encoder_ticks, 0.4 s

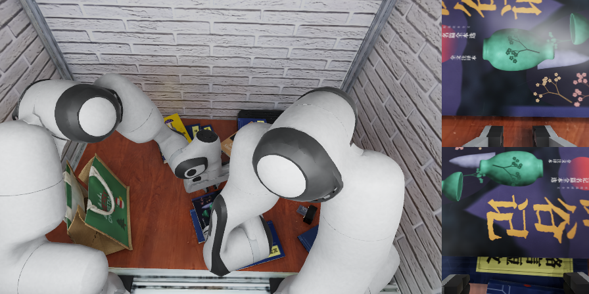R joints 33 21 22 -171 35 201 41, 214 -92 29, 14 7 -99, 40 -92 0, 77. L joints -4 35 -30 -132 31 156 143, 378 -19 25, -10 -4 -99, -39 92 0, 24. Camera -115 -40 891, 63 -1 -78, 1 -100 3
2420,2283,2304,105,2442,4341,2517,77,2002,2447,1703,547,2396,3824,3677,24

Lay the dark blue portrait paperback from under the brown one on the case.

2437,2291,2293,116,2459,4336,2516,78,1998,2447,1708,546,2399,3830,3673,25
